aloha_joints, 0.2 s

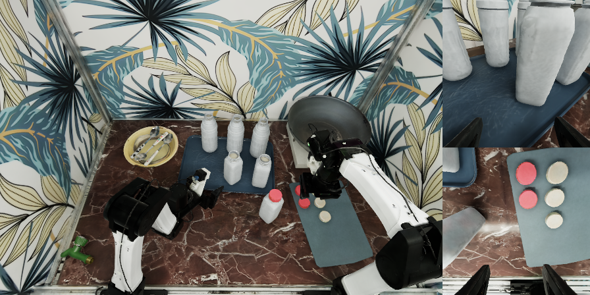R joints 13 89 81 -79 0 14, 272 -239 162, 3 2 -100, -2 -100 -2, 58. L joints -26 117 30 74 16 2, 378 78 55, 74 -64 -22, -65 -76 4, 79. Camera -97 51 884, 61 -1 -79, 0 -100 1
[-0.447, 2.037, 0.519, 1.299, 0.271, 0.035, 0.87, 0.234, 1.549, 1.420, -1.382, -0.006, 0.245, 0.63]

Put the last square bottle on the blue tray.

[-0.558, 1.977, 0.455, 1.409, 0.250, 0.051, 0.88, 0.329, 1.571, 1.564, -1.475, -0.013, 0.472, 0.64]
